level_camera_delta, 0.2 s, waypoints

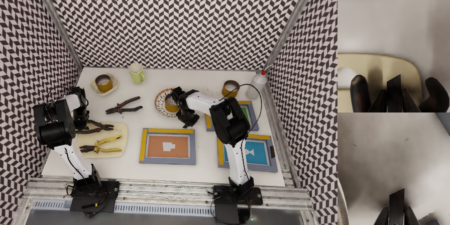R 95 912 535, 10 99 13, 76 0 -65, 17. L -459 905 510, -32 95 0, 0 1 100, 16. Camera 926, -1 84 55, 100 1 0

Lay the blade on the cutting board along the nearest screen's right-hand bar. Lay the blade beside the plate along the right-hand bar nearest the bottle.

R502488499499499499497 L504471499500500497496
